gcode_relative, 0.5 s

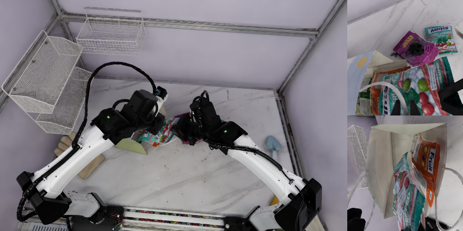R 282 27 263, 33 70 -63, -27 -57 -78, 9. L 302 81 304, 59 -35 -73, -50 -87 1, 8. Camera -100 6 942, 55 3 -84, 8 -100 2

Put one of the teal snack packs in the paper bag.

T1 G91 G1 X12.0 Y25.0 Z-22.6 A0.3 B0.0 C0.4 S3.1
T2 G91 G1 X0.0 Y0.0 Z0.0 A0.0 B0.0 C0.0 S3.2
